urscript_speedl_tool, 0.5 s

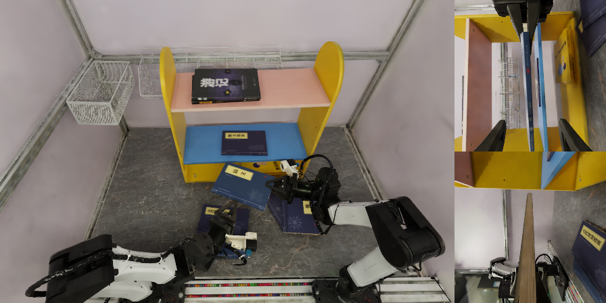R 134 684 423, -98 2 18, 2 100 2, 6. L 18 687 339, 50 3 87, -4 100 -1, 56. Camera 872, 0 77 64, 100 0 0

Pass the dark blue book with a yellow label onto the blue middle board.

speedl(in_tool([0.000, -0.011, -0.005, 0.02, 0.01, -0.02]), a=5) # right
rq_move(255) # right
speedl(in_tool([-0.001, -0.001, 0.001, 0.01, -0.01, -0.01]), a=5) # left
rq_move(100) # left
